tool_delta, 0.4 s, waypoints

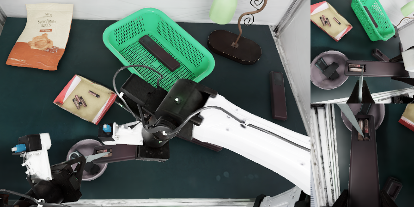R 0 556 173, -25 97 -1, -1 0 100, 47. L -142 530 127, 36 56 75, 83 -56 2, 4. Camera 728, 4 88 47, 100 -5 0

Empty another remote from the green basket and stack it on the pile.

R498500500499499500453 L501501499500499501496
